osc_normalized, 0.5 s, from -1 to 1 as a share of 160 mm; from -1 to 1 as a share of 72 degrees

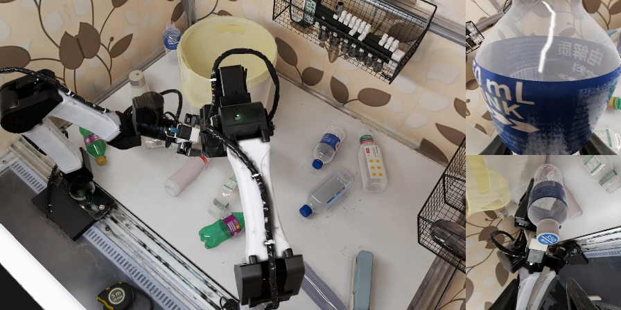R 193 -10 351, 17 59 -79, -60 -58 -56, 45. L 274 41 198, 47 -87 -13, -77 -34 -54, 58. Camera -203 -398 1065, 45 36 -82, 63 -77 0

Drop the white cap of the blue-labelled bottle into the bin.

[-0.012, 0.016, -0.084, -0.112, -0.077, -0.101, 0.01, 0.002, 0.011, -0.043, 0.016, 0.017, 0.023, 0.63]
